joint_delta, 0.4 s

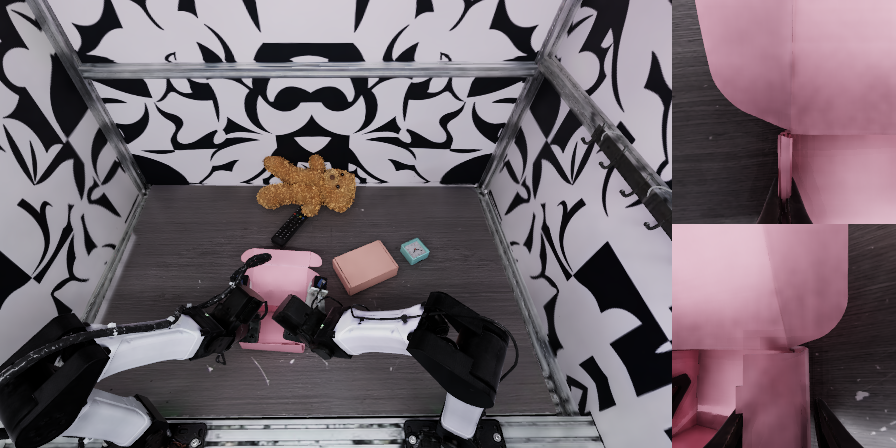R joints 61 100 53 -11 19 66, 243 17 52, 52 27 -81, -8 -93 -36, 47. L joints -41 83 32 -11 -19 -31, 258 156 29, 52 -2 -85, -8 -100 -2, 5. Camera -120 -52 878, 63 -2 -78, -1 -100 1

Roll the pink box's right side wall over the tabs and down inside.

R511570511507548499501 L499503501493498498495
